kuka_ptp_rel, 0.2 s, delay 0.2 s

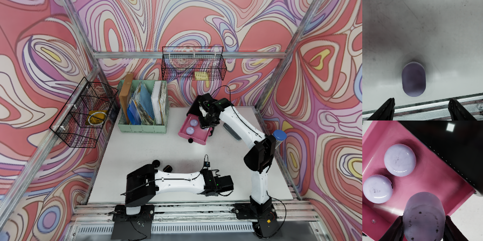R joints 31 118 121 -74 5 16, 406 -78 198, 32 9 -94, 24 -97 -1, 41. L joints -81 106 78 -54 -16 -74, 100 -56 80, 29 -9 -95, -13 -99 5, 63. Camera -127 67 881, 64 -1 -77, -1 -100 0

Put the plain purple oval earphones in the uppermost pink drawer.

R: PTP_REL {A1 0.01, A2 0.02, A3 0.01, A4 0.10, A5 -0.02, A6 -0.03}
R: GRIP(24.3)
L: PTP_REL {A1 -0.05, A2 0.14, A3 0.02, A4 0.00, A5 -0.14, A6 -0.09}
L: GRIP(62.6)
